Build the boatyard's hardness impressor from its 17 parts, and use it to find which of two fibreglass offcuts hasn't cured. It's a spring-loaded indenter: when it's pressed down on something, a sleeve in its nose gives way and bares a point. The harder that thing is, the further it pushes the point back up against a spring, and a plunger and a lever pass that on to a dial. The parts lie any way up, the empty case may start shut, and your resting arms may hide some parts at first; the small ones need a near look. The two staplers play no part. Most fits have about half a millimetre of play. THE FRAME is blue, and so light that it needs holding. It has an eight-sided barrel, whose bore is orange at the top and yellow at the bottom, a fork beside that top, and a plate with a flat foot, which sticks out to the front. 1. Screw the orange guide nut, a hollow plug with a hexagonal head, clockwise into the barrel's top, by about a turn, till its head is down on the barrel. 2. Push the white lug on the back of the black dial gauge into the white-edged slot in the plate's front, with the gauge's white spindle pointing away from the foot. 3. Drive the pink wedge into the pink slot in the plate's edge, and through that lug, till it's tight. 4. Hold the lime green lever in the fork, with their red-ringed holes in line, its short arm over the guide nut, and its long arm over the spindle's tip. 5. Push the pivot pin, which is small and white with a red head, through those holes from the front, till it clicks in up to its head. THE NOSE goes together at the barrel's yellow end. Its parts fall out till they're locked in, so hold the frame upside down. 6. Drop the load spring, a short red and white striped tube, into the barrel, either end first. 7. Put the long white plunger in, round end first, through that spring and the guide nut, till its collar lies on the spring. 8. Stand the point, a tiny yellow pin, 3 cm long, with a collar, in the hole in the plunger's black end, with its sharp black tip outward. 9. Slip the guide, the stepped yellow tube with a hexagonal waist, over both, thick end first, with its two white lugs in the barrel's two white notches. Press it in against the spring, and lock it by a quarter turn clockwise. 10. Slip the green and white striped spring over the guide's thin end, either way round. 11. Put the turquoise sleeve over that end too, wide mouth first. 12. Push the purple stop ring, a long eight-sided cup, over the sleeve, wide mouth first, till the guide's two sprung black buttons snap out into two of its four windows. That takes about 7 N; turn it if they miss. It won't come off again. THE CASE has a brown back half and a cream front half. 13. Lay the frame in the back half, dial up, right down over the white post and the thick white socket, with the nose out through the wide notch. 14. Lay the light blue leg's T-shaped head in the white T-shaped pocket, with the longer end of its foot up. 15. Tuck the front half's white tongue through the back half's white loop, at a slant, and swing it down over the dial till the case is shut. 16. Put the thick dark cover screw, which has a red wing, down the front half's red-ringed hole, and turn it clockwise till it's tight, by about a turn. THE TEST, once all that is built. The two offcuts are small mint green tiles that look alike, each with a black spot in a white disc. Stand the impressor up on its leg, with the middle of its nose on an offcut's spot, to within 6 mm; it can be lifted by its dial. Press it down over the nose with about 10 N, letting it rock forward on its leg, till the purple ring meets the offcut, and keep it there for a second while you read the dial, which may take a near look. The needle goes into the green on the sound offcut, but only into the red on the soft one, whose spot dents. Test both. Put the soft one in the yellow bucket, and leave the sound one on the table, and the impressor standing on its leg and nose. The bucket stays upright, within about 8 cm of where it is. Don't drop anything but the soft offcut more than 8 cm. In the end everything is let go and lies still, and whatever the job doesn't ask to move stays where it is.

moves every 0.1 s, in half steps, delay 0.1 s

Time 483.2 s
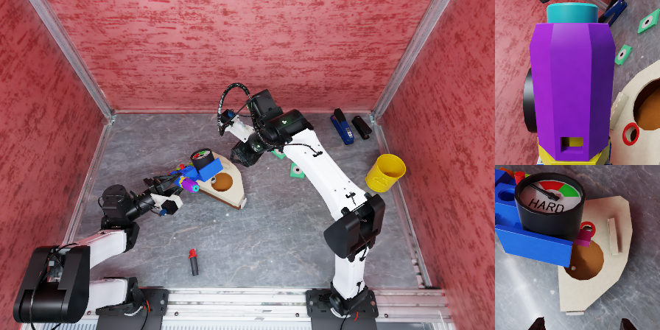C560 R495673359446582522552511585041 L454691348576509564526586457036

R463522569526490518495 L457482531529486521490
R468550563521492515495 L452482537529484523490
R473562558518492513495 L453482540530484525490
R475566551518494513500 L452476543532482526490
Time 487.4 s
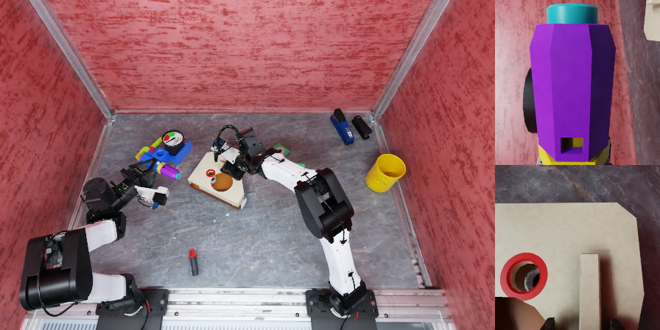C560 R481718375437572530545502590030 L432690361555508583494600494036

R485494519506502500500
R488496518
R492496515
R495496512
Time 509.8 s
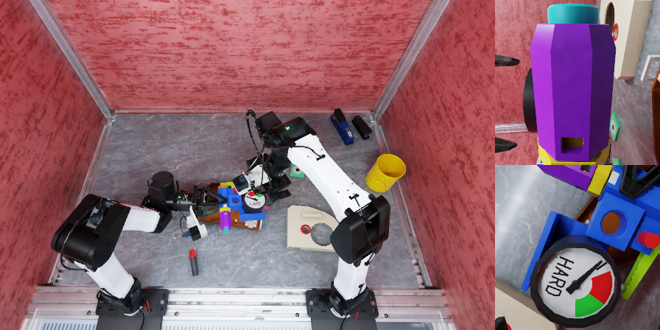C560 R512686335467593487450495587089 L487701332599511501489599497036

hold
R496516493498502501500
R493528490
R492534488496502501500
R489530491
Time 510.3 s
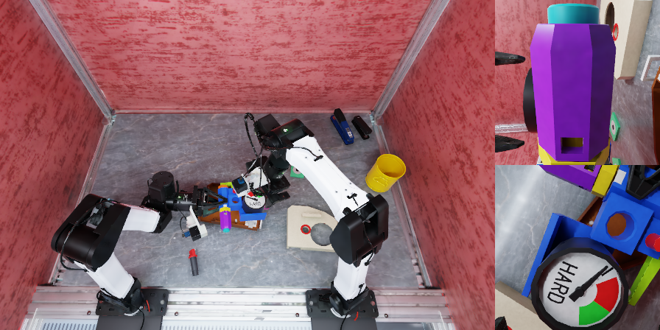C560 R511689334468594485450497587089 L487701332599511501489599497036

R489520497504502505500
R487516498504502505500
R489510499504502507500
R492504500506500507500
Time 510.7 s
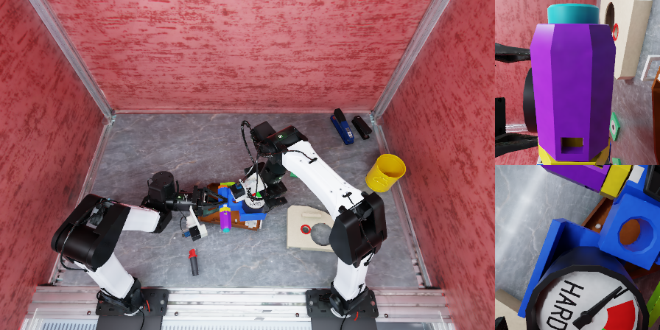C560 R510694333469594483451500587089 L487701332599511501489599497036

R493504498505500505500
R491504496504500505500
R491506496504500505500
R495504497504500505500
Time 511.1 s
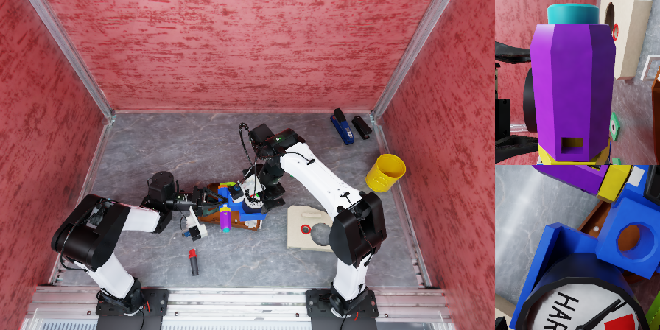C560 R509696333469594484451499587089 L487701332599511501489599497036

R497500497504500505500
R498496499504500505500
R497494497504500505500
R499494496504500505500
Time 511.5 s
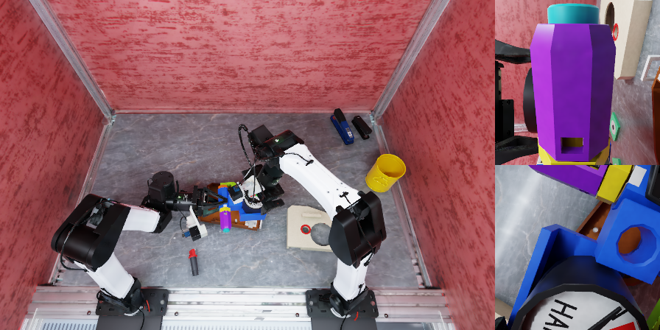C560 R509697333469594484451499587089 L487701332599511501489599497036

R499494496504500505500
R499490496
R498486499504500505500
R498490499
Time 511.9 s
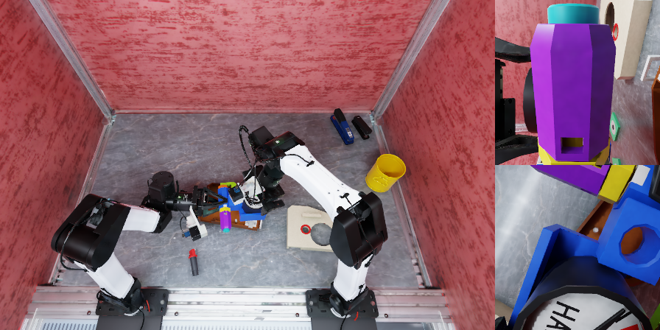C560 R509697333468593485451497587089 L487701332599511501489599497036

R498496499
hold
hold
hold
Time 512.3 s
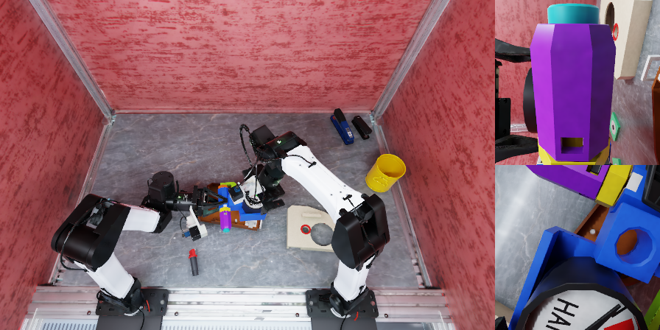C560 R508696333467593486451496587089 L487701332599511501489599497036

R500502500500500500460
R502502499500500500460
R502502499500500500460
R500502500500500500460
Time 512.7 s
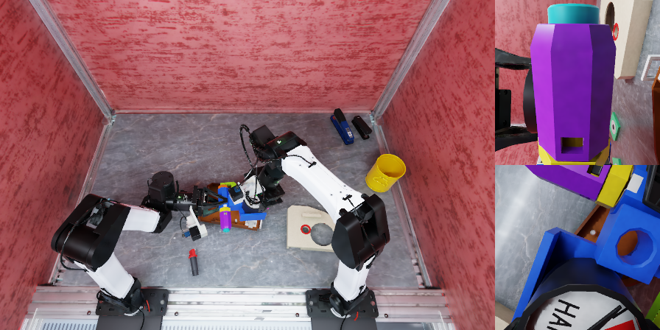C560 R508696332466593485451496587068 L487701332599511501489599498036

R500502500500500500460
R500502500500500500460
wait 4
R500500500 L500500500500500500524
L500502500500500500524
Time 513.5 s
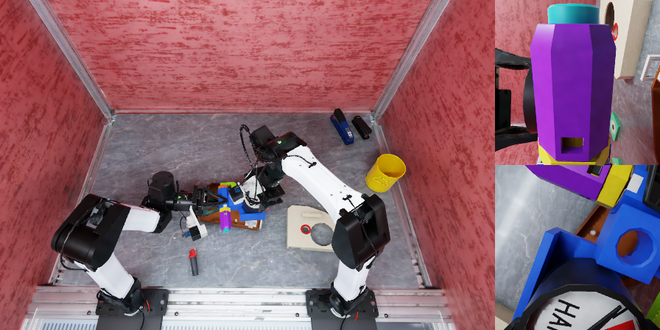C560 R508696332466593486451496587068 L487701332599511501489599498036

L485500500500498500521
R497492503 L468508497492498502500
R497492503 L441508496490498503500
R499492502 L419508492491498505500
